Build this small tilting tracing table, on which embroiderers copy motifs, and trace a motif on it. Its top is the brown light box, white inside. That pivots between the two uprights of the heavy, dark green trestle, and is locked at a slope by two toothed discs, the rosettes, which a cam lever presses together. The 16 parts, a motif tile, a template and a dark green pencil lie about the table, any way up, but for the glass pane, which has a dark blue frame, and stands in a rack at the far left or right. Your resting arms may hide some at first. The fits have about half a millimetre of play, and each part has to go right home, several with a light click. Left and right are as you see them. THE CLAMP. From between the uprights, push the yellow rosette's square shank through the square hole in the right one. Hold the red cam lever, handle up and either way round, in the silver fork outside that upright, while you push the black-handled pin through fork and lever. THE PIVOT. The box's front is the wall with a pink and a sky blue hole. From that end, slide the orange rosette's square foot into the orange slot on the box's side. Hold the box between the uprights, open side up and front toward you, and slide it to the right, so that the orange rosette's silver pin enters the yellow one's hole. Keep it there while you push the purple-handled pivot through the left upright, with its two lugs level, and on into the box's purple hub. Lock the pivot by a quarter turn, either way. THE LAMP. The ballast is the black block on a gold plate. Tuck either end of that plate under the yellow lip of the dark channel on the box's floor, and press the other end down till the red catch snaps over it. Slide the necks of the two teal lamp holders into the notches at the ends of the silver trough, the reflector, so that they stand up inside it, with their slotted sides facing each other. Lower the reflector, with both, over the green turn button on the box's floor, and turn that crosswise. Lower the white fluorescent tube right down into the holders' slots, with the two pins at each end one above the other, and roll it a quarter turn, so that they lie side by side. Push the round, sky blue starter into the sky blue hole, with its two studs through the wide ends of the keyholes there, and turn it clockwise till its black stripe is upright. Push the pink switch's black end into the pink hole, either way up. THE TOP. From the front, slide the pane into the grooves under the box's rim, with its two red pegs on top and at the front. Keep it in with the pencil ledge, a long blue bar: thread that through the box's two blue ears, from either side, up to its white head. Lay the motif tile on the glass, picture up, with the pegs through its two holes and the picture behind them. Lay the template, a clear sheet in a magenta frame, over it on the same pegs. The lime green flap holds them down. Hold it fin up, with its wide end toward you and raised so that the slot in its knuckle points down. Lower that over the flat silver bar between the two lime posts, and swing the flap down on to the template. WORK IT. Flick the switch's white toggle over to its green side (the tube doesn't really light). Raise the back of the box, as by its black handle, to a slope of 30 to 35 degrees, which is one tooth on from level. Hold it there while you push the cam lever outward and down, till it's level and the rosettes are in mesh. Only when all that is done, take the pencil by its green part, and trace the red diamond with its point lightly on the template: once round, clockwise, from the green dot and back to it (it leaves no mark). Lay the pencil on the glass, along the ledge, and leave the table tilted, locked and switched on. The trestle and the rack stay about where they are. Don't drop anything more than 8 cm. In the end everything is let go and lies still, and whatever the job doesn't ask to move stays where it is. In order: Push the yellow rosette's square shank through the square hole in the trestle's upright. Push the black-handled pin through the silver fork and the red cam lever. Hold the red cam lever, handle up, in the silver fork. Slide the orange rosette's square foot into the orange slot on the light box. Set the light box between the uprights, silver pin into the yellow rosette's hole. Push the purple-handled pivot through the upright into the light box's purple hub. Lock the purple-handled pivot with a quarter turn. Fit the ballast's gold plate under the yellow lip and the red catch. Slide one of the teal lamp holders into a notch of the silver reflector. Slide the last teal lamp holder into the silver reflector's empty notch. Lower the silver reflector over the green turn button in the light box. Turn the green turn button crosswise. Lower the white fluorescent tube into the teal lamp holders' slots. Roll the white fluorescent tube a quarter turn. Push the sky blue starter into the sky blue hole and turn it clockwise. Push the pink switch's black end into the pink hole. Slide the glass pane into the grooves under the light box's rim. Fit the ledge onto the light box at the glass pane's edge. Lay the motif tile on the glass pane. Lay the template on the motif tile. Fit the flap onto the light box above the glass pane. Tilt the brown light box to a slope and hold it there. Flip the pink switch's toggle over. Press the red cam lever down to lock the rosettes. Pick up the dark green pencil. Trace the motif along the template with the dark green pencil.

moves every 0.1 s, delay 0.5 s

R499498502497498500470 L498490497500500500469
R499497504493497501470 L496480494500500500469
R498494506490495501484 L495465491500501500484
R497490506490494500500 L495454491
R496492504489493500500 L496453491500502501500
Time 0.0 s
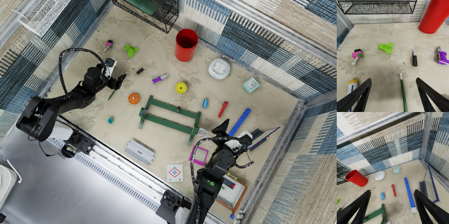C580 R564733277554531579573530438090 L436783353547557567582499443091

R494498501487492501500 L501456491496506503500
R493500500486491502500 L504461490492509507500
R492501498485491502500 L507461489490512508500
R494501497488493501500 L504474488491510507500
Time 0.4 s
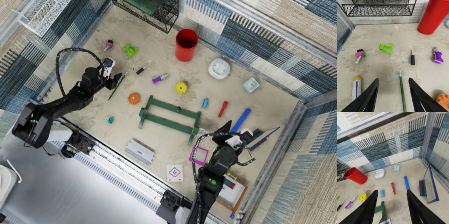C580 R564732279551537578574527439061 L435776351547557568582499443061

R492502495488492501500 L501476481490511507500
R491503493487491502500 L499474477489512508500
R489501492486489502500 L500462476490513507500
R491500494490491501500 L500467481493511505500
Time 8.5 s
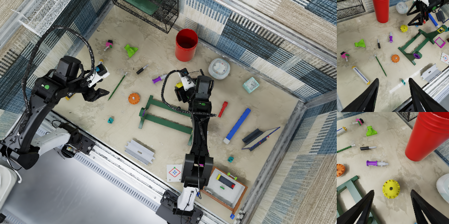C580 R515775332466571562588501547076 L433740319557580519547487413061

R495512504
R495512504
R495512503
R496511502
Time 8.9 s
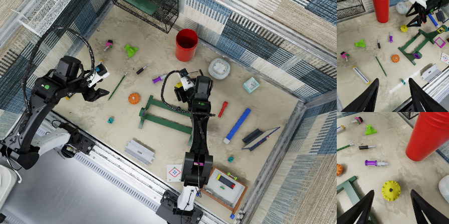C580 R515778333466571562588501547076 L433740319557580519547487413061

R498506502
hold
hold
hold
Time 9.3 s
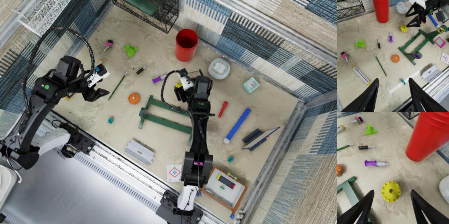C580 R514779334466571562588501548076 L433740319557580519547487413061

hold
hold
hold
hold
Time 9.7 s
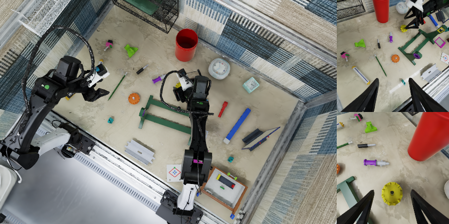C580 R513781334465571562588501548076 L433740319557580519547487413061

hold
R500510499
R500518499500499500500
R499523498
R500524498
R500518499
R500512501
R500508501
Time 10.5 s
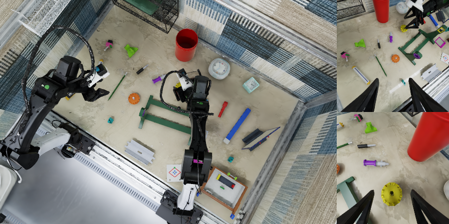C580 R513781334465571562587500548076 L433740319557580519547487413061

R500508500
R500510499
R500511499
R500511499
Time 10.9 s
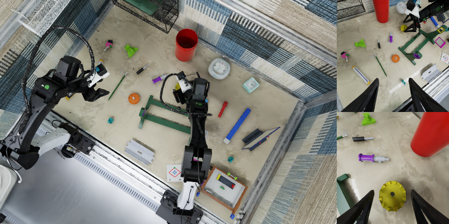C580 R513789334465572561587501549076 L433740319557580519547487413061

R500508499
R500504499
R500502498
R500502498
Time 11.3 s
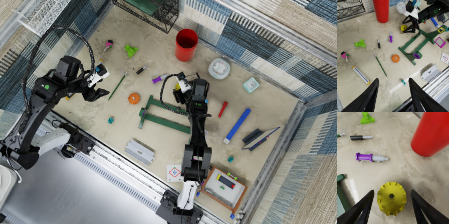C580 R513791334465571562587500549076 L433740319557580519547487413061

R499502498
R500502498
R500501498
hold
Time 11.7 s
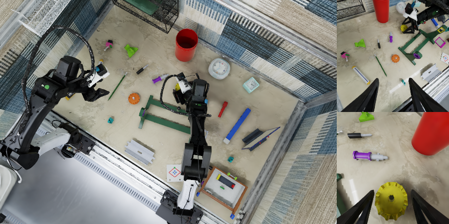C580 R513793334465571562587500549076 L433740319557580519547487413061

hold
R501499500500500500460
R501499500500500500460
R501499500500500500460
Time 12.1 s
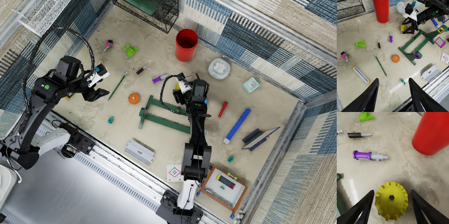C580 R513793334465571561587500549076 L433740319557580519547487413061

R501499500500500500460
R501499500500500500460
R500499500500500500460
hold
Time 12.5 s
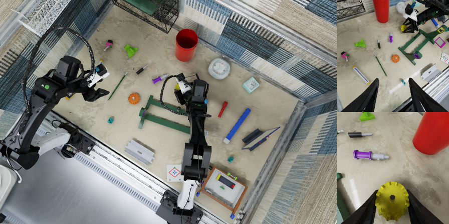C580 R513793334465571561587501549057 L433740319557580519547487413061

hold
hold
hold
R500489500
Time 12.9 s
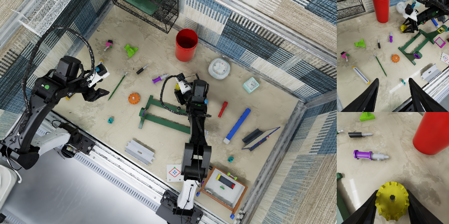C580 R513793334465571561587501550057 L433740319557580519547487413061

R500479500
R502458502501500499490
R504438504503500498490
R510425505509498492490
R515417504515496486490
R520434501518495481490
R526455501519496477490
R529479498518497475490
R530494497517497474490
